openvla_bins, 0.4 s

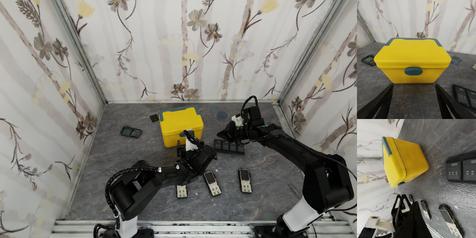R 194 74 883, -66 14 74, 60 69 40, 0. L 44 106 891, -17 -52 84, 98 -16 10, 80. Camera 904, -2 -63 -78

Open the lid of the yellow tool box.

122 123 133 130 124 135 0 128 127 127 128 128 127 215
